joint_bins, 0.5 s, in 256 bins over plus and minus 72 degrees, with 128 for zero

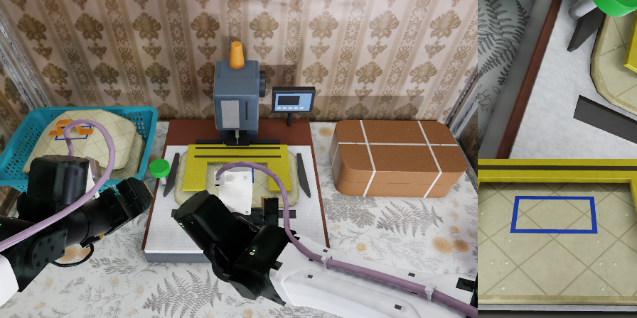R joints 53 107 77 -14 45 33, 369 20 168, 87 1 -50, 2 -100 2, 92. L joints -15 73 53 -26 2 -41, 351 223 175, 68 -18 -71, 30 -82 49, 78. Camera 8 -4 704, 66 3 -75, 2 -100 -2

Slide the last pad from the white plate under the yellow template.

128 128 128 127 128 128 254 128 128 128 128 128 128 215
